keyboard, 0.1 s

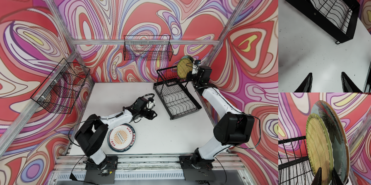R 401 489 600, 14 30 94, 99 -12 -11, 19. L 107 684 347, 71 66 25, 65 -47 -60, 50. Camera 794, 0 77 63, 100 0 0

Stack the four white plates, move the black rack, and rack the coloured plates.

L> d8 r1 i1 e1 j1
